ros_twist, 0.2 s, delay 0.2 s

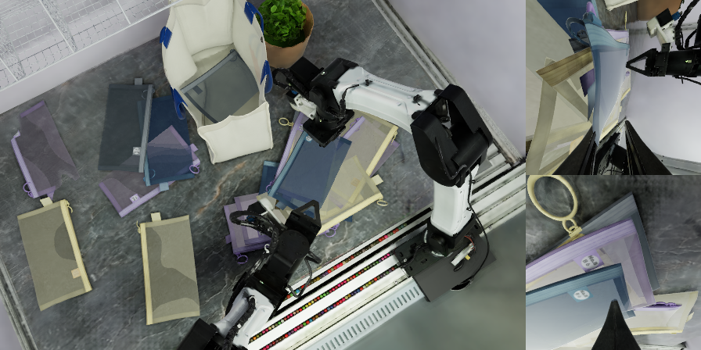R 332 -219 31, -10 -3 -99, 25 -97 0, 0. L 194 -86 70, 43 -76 -49, 25 -42 87, 35. Camera 102 87 1010, 22 -13 -97, -51 -86 0

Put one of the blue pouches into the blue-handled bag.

right_twist: {linear: {x: 0.001, y: -0.001, z: -0.002}, angular: {x: 0.00, y: -0.01, z: -0.01}}
right_gripper: {position: 0.000}
left_twist: {linear: {x: -0.002, y: 0.003, z: -0.043}, angular: {x: 0.02, y: 0.01, z: 0.00}}
left_gripper: {position: 0.022}
